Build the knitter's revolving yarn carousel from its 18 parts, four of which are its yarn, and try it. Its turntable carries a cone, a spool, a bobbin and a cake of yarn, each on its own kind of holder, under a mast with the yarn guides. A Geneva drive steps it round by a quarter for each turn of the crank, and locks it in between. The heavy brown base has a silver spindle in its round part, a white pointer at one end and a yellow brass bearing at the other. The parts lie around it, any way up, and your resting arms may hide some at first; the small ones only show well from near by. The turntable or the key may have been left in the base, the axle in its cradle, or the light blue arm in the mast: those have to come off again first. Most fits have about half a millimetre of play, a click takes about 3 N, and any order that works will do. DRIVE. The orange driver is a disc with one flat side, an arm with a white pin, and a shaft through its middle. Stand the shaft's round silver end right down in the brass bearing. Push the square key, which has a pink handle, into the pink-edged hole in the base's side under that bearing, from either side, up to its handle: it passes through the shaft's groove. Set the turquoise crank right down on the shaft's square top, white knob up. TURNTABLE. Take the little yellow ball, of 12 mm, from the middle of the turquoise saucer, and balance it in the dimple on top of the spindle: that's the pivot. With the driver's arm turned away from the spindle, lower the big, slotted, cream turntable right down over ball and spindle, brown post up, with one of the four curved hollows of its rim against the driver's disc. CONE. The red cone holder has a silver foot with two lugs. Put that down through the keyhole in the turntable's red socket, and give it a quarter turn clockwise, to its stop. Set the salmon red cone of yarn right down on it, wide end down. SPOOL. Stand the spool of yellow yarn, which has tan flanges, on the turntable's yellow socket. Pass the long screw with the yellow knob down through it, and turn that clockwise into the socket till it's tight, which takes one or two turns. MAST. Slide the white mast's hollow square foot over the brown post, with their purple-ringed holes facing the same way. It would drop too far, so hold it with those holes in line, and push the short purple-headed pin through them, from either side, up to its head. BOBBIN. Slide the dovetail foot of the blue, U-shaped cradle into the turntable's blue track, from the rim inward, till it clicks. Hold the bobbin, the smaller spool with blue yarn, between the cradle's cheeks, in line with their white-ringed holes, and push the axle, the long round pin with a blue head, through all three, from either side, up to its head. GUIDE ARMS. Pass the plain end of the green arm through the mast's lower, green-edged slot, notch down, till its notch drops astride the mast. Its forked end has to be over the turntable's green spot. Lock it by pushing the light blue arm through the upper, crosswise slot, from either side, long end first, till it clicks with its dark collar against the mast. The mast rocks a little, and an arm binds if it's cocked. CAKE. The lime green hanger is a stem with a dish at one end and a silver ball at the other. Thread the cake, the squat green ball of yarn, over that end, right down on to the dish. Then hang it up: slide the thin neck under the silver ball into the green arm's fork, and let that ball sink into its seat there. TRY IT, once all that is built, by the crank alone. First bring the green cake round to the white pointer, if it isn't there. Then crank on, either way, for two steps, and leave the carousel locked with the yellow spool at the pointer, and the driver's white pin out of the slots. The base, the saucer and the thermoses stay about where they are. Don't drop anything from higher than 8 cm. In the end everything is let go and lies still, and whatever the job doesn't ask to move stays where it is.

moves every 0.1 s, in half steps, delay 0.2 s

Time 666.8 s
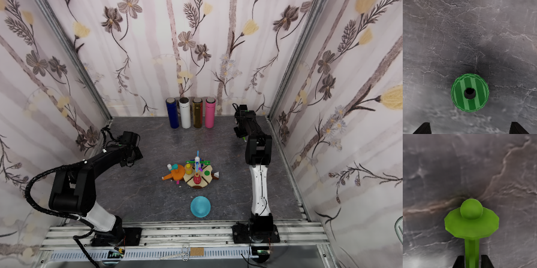C550 R565712424522595522592472526012 L404700371472588539585504553066

R500498500500500500492
R500498500500500500492
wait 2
R499488492496498500492
R499480486492494499492
R499456486494482500492
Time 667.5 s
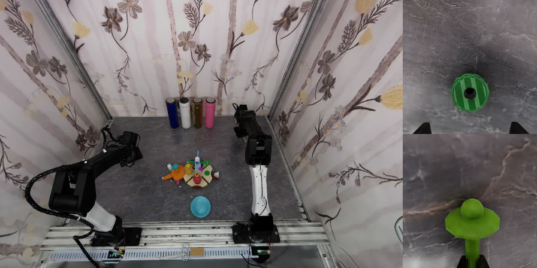C550 R565712424522595523592472527009 L404700371472588539585504553066

R501440486496472502492
R506440476494460501492
R512430473498452502492
R513424465502446502492
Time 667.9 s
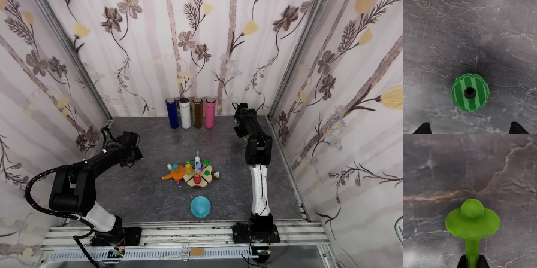C550 R565710422521596520590473535009 L404700371472588538585504553066

R511422461506442504492
R505430460508440505492
R503442458510438505492
R500456452510438503492
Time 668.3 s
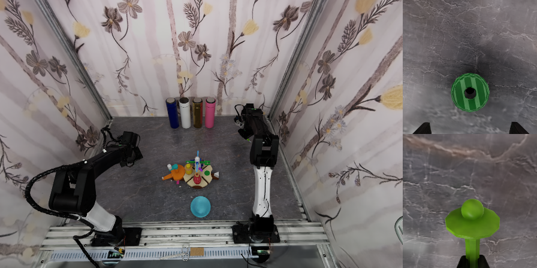C550 R568705415514597519579478557009 L404700371472588538585504553066

R499460446510438503492
R497460446514440503492
R495460443516440503492
R491464439516440503492
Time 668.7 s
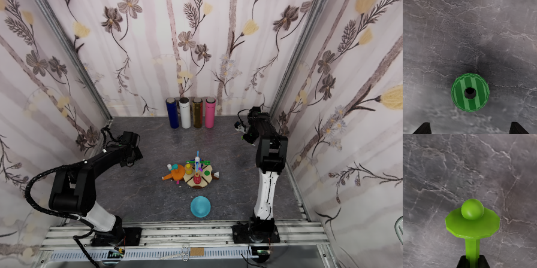C550 R569704405506598519561481577009 L404700371472588538585504553066

R489468437518438503492
R486474433518438503492
R486480429520438504492
R484486428520444504492
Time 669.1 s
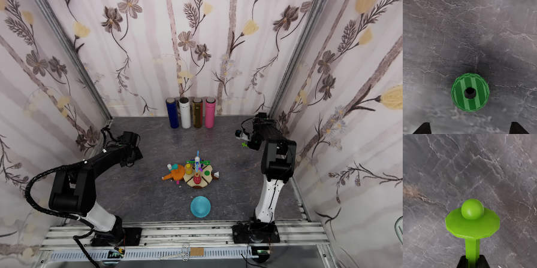C550 R569702393498598521539481590009 L404700371472588538585504553066

R484490432520450504492
R484490451518460503492
R485496463514470503492
R486500471512478503492
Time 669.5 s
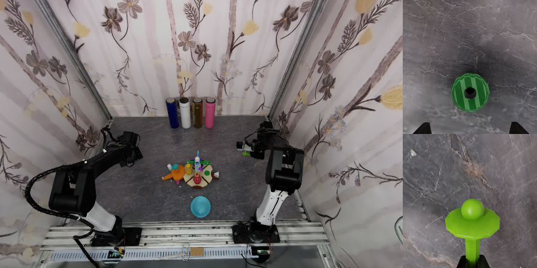C550 R569704380491597523516479596009 L404700371472588538585504553066

R486504471510482503492
R488502471510486503492
R490496477510488503492
R490494481510492503492
